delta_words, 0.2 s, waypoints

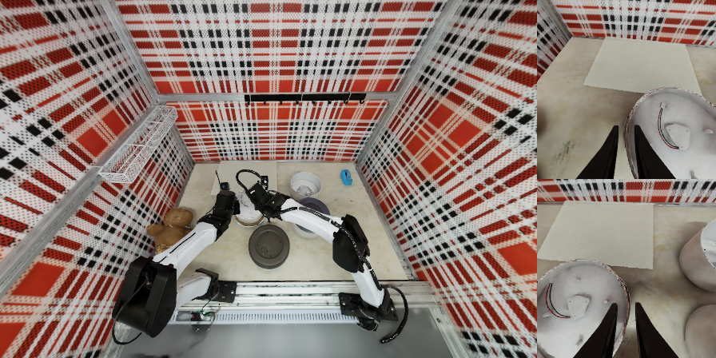R -22 666 428, -8 72 69, 100 2 9, 24. L -188 672 414, -8 62 78, 99 -2 11, 22. Camera 796, 0 77 64, 100 1 0

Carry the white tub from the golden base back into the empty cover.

R down 26 tipnear 1 tipright 1 open 1 L right 2 down 22 near 2 tipnear 1 cw 1 tipleft 1 open 2
